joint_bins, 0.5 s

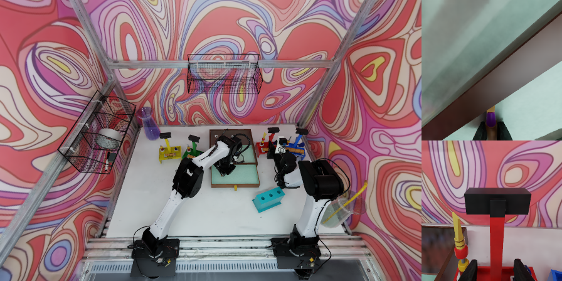R joints 2 113 37 76 -2 0, 483 -288 136, 100 5 0, 5 -100 0, 34. L joints -43 142 128 -80 -1 3, 345 -5 36, -6 6 -100, -69 -72 0, 9. Camera -122 58 885, 64 0 -77, -1 -100 -1

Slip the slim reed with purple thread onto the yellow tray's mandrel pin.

128 128 128 128 128 128 94 128 131 136 122 128 128 10
